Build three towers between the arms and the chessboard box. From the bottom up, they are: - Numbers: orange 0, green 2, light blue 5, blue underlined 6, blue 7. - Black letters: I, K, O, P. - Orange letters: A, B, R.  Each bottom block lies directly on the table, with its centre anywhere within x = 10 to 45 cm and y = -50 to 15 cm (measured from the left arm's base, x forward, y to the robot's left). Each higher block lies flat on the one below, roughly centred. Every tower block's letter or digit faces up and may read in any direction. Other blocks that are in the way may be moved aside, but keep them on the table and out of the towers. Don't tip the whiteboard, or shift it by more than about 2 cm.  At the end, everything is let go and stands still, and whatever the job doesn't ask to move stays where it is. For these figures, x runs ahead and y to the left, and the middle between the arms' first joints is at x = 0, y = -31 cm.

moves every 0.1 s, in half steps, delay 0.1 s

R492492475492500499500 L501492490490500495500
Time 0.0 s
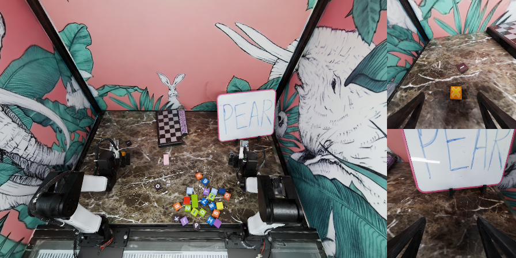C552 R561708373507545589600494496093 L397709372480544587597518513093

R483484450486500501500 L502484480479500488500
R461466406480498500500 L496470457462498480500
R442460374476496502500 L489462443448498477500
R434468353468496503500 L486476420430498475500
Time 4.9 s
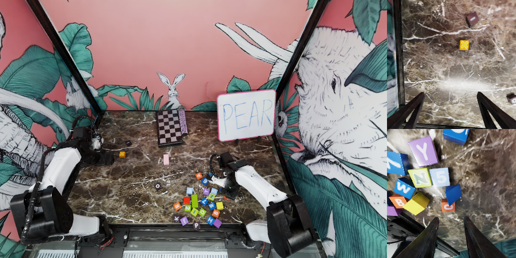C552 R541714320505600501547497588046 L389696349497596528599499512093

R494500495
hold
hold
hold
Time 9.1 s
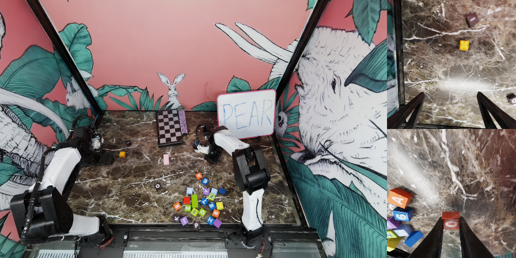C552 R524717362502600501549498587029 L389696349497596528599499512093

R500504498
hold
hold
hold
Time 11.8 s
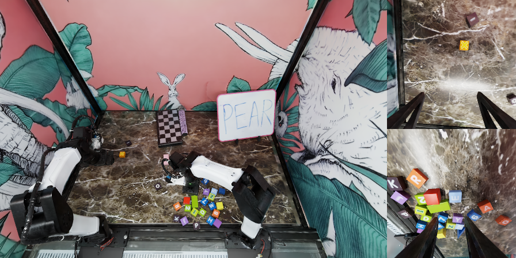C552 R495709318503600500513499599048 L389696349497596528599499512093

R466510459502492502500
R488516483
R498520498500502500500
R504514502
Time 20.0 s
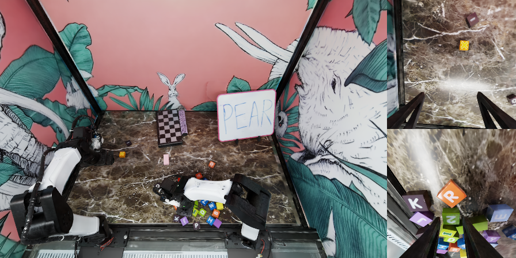C552 R492722304503600501522499598041 L389696349497596528599499512093

R498514502500500500500
R500506502500500500479
R500502502500500500479
R496492504502500502489
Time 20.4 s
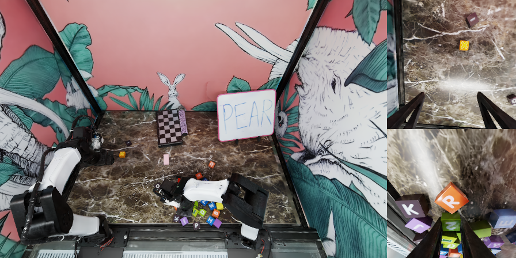C552 R492724304503600501522499598030 L389696349497596528599499512093

R489484505504500504492
R500462504502498502492
R508440503500498500492
R514416519
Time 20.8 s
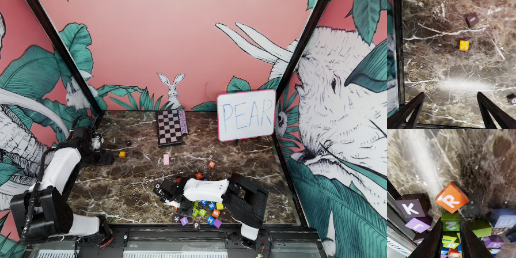C552 R492723304504600500522499598029 L389696349497596528599499512093

R517398536502496504490
R537410578503500506490
R556430606504504504490
R575464622500508498490
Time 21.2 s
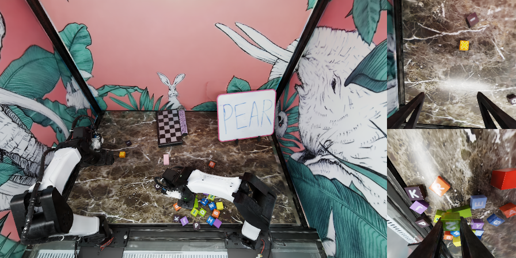C552 R496711314502600501527498596029 L389696349497596528599499512093

R578486624498508496490
R576496624496508496490
R577500622496508496490
R575494622498508498490
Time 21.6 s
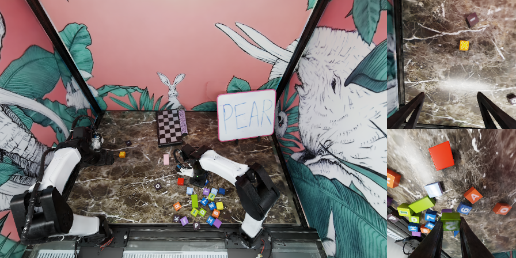C552 R510711336504600499539499592029 L389696349497596528599499512093

R573488622500508500490
R563484617502508502490
R556484608502508502490
R536494582504504502490
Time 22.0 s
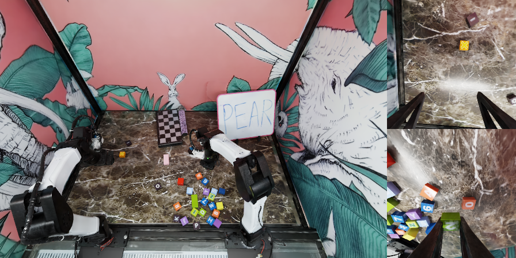C552 R521711356502600501549498587029 L389696349497596528599499512093

R520502560506500503490
R508516519500498500490
R502524498496496500490
R499516494
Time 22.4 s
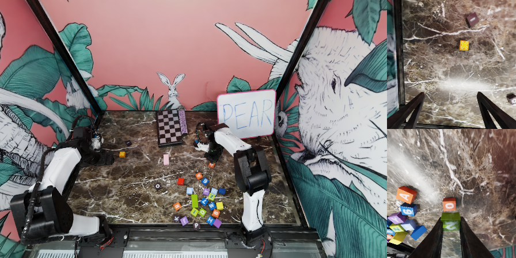C552 R524713362502600501552498586029 L389696349497596528599499512093

R501512494
R498506496
R498504498
R498504498
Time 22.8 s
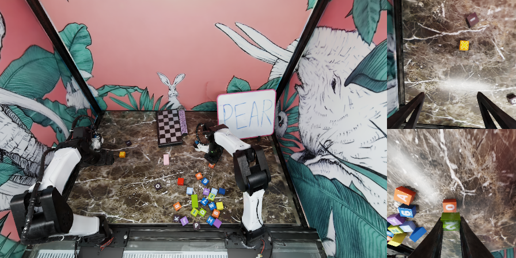C552 R524714362503600501552498586029 L389696349497596528599499512093

R498504498
R498502498
hold
hold
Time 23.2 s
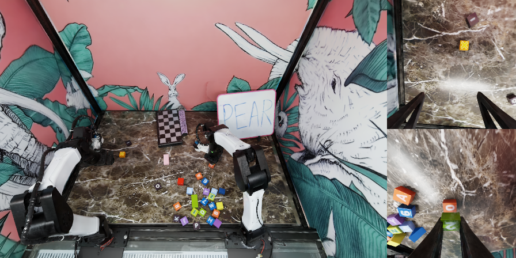C552 R524714362503600500551498586029 L389696349497596528599499512093

hold
hold
R496512502500502500490
R491522505502504500490
R494530503
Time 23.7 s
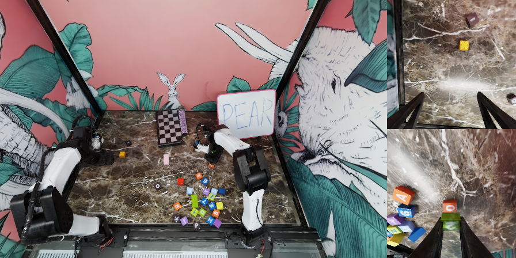C552 R524715362503600500550499587029 L389696349497596528599499512093

R496532502
R500524502502504500490
R500516504
R500508504502504500514
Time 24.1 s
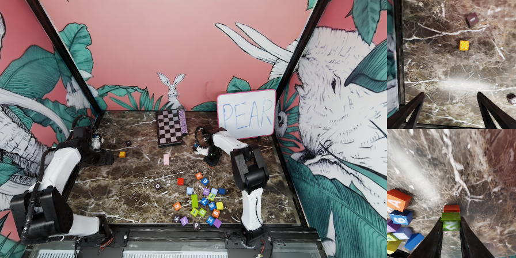C552 R524720361503600499549499587029 L389696349497596528599499512093

R500504502500504500513
R497488508504504502509
R495476512508504503500
R497450508506502503500
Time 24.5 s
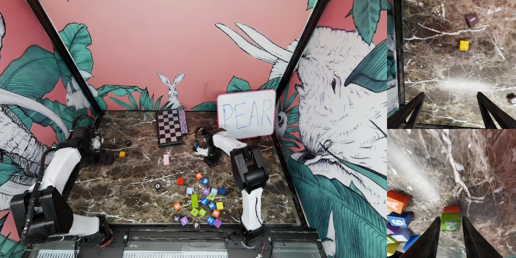C552 R524720361503600499550499587041 L389696349497596528599499512093

R500426502506498503500
R501408486508490503508
R503398468510480505508
R505414426512464505500
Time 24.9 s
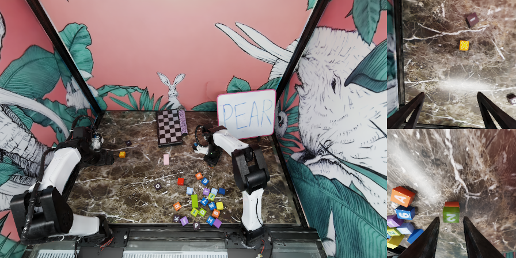C552 R524715360503600500548499588046 L389696349497596528599499512093

R508440392512450503500
R514472355506442501500
R516484351504438500500
R520490351504440500500
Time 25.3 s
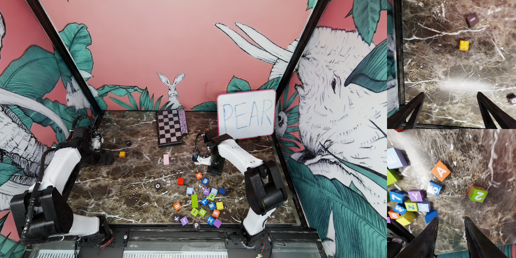C552 R526708337502600501521498598048 L389696349497596528599499512093

R523492349502442500500
R519496365502448500500
R520498379502456500500
R512506419502470500500
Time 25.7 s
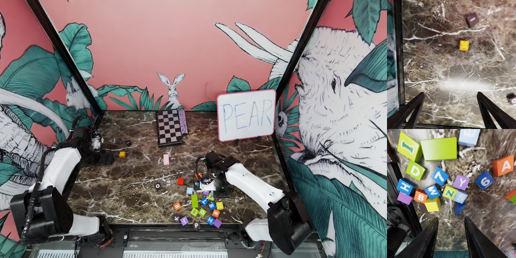C552 R528708314501600502491498600048 L389696349497596528599499512093

R507512450504480502500
R506518476500492500500
R505522488500500498500
R500512498
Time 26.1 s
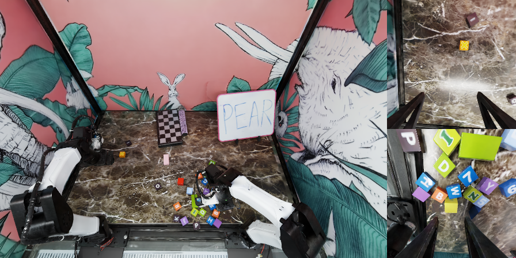C552 R530711307502600500483500598048 L389696349497596528599499512093

R498506504
R499500506
R500498504
hold
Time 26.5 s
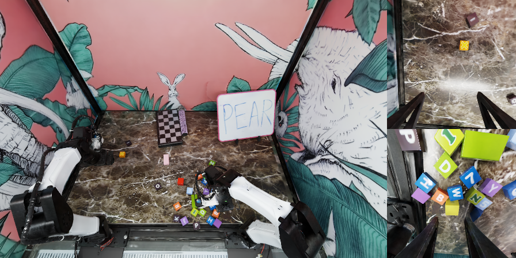C552 R530712307502600501482500598048 L389696349497596528599499512093

hold
hold
hold
hold
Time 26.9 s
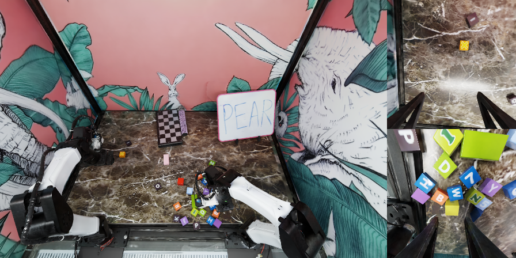C552 R530712307502600501483500599048 L389696349497596528599499512093

R502498502
hold
hold
hold
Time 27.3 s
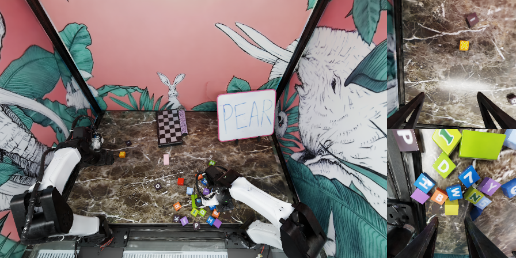C552 R530712307502600502484499599048 L389696349497596528599499512093

hold
R497514506
R495528510500502500500
R497540508
R498544504
R500538502498500500500
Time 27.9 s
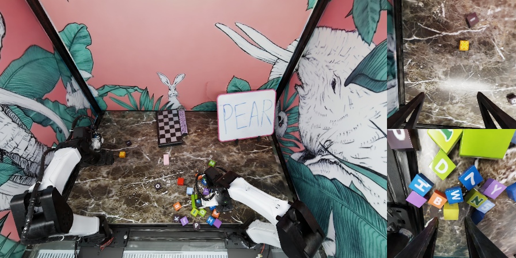C552 R530717307502600501484499599048 L389696349497596528599499512093

R500532502
R500522502498500500500
R500516500
R500508500498500500472
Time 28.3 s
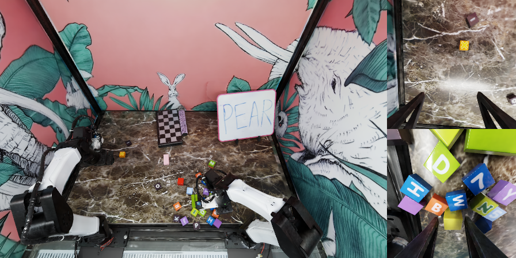C552 R530720306503600501484499599048 L389696349497596528599499512093

R502506500496500498472
R500500502498500500485
R497494506498500500492
R502474498496498500492
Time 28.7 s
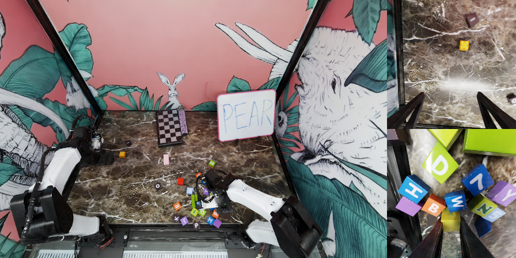C552 R530721307502600502484499599029 L389696349497596528599499512093

R509454493494496497492
R522434502498494500490
R533424511502494502490
R567450518500502502490
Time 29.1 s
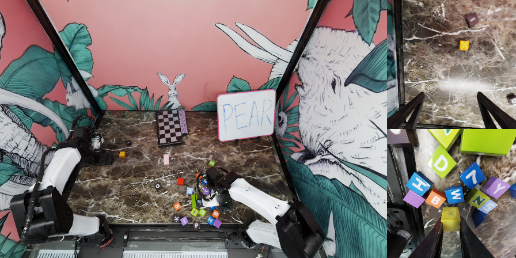C552 R531715308501600503485498599029 L389696349497596528599499512093

R591478519498508500490
R581508516494510497490
R553524509494504497490
R520530498492496499490
